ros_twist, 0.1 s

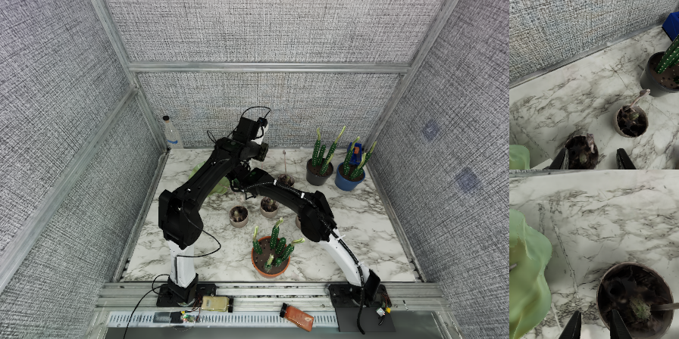R 452 106 105, 70 2 -72, -4 -100 -7, 24. L 471 40 276, 65 -40 -65, -49 -87 4, 39. Camera -134 70 876, 64 0 -77, 0 -100 1

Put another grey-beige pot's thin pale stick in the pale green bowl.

right_twist: {linear: {x: 0.038, y: 0.000, z: -0.044}, angular: {x: -0.01, y: 0.01, z: 0.02}}
right_gripper: {position: 0.024}
left_twist: {linear: {x: 0.000, y: 0.000, z: 0.000}, angular: {x: 0.00, y: 0.00, z: 0.00}}
left_gripper: {position: 0.040}
